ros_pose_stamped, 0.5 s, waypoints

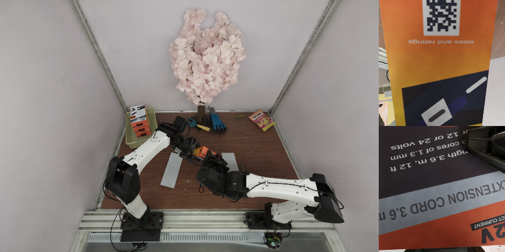R 234 -39 251, 95 0 -31, 18 81 56, 47. L 261 25 198, -13 -71 -69, 93 -32 16, 50. Camera -120 59 887, 64 2 -77, 0 -100 -2
right_pose: {position: {x: 0.2336, y: -0.0388, z: 0.2511}, orientation: {x: 0.248, y: 0.769, z: 0.181, w: 0.561}}
right_gripper: {position: 0.0466}
left_pose: {position: {x: 0.2613, y: 0.0252, z: 0.1977}, orientation: {x: 0.766, y: 0.509, z: -0.271, w: 0.284}}
left_gripper: {position: 0.0501}

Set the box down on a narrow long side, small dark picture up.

right_pose: {position: {x: 0.2332, y: -0.0378, z: 0.2502}, orientation: {x: 0.248, y: 0.768, z: 0.180, w: 0.562}}
right_gripper: {position: 0.0598}
left_pose: {position: {x: 0.2608, y: 0.0250, z: 0.1979}, orientation: {x: 0.763, y: 0.512, z: -0.275, w: 0.283}}
left_gripper: {position: 0.0476}
